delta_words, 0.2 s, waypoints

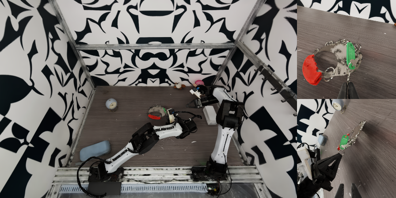R 288 734 527, -92 39 -2, 31 76 57, 12. L 144 797 466, -34 40 85, 92 -2 38, 1. Camera 885, 0 78 62, 100 -1 0

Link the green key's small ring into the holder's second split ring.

R right 0 tipaway 0 close 1 L right 6 down 25 near 5 tipaway 1 cw 1 tipleft 2 close 1
